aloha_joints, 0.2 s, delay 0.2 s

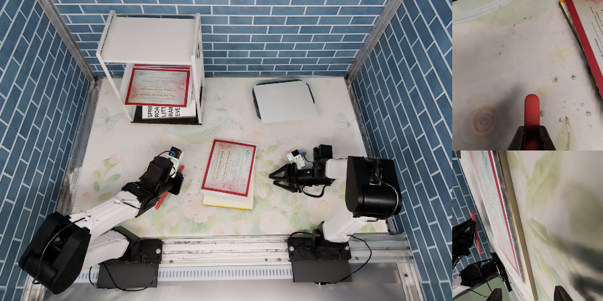R joints -5 97 32 -21 -60 14, 237 -184 40, 13 86 -49, -22 -46 -86, 43. L joints -31 68 20 -1 -4 -5, 258 166 56, 61 -28 -74, -42 -91 0, 12. Camera -123 17 963, 46 -3 -89, -2 -100 2
[-0.541, 1.179, 0.357, -0.013, -0.073, -0.082, 0.13, -0.092, 1.692, 0.561, -0.361, -1.055, 0.246, 0.46]

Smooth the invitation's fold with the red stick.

[-0.543, 1.179, 0.356, -0.018, -0.075, -0.084, 0.00, -0.108, 1.670, 0.598, -0.313, -1.116, 0.210, 0.46]
